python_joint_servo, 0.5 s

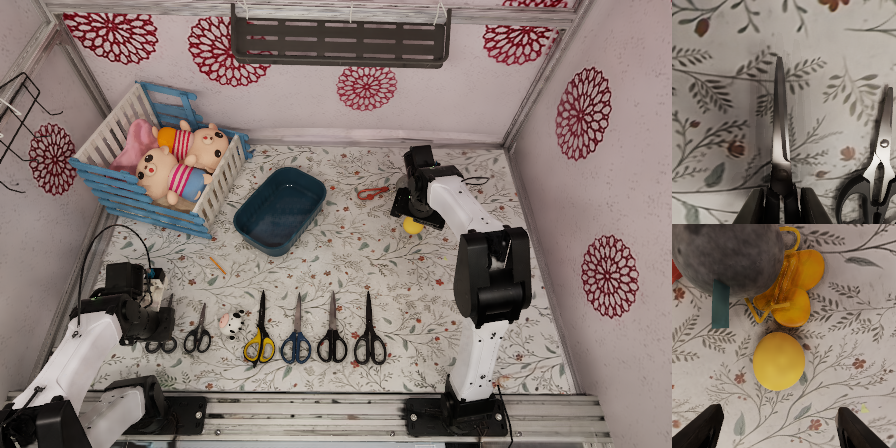R joints 9 116 90 -49 9 28, 444 -259 86, 30 -11 -95, -34 -94 0, 79. L joints 9 60 26 -44 3 7, 175 322 32, 22 -4 -98, 0 -100 4, 23. Camera -107 -39 918, 53 -2 -85, 0 -100 2
right.servo_j([0.159, 2.016, 1.571, -0.850, 0.151, 0.484])
right.gripper.move(0.079)
left.servo_j([0.160, 1.049, 0.460, -0.765, 0.051, 0.131])
left.gripper.move(0.023)

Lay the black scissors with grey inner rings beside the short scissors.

left.servo_j([0.179, 1.056, 0.414, -0.707, 0.067, 0.165])
left.gripper.move(0.000)
